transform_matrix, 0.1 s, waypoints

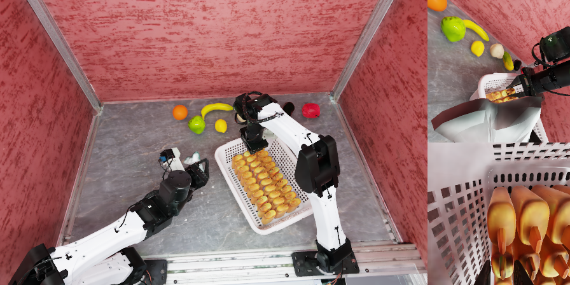R 389 -109 93, 0 -1 -100, -93 -36 0, 19. L 276 79 200, 84 -42 -34, -3 -67 74, 38. Camera -107 44 890, 56 -1 -83, -5 -100 -2
right matrix: 0.357 -0.934 0.003 0.389 -0.934 -0.357 -0.012 -0.109 0.012 0.002 -1.000 0.093; gripper: 0.019
left matrix: 0.536 -0.035 0.844 0.276 0.613 -0.671 -0.417 0.079 0.581 0.741 -0.338 0.200; gripper: 0.038

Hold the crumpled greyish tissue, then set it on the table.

right matrix: 0.356 -0.935 0.004 0.389 -0.935 -0.356 -0.010 -0.109 0.011 0.000 -1.000 0.093
left matrix: 0.666 0.070 0.742 0.267 0.483 -0.799 -0.358 0.094 0.568 0.598 -0.566 0.175; gripper: 0.020
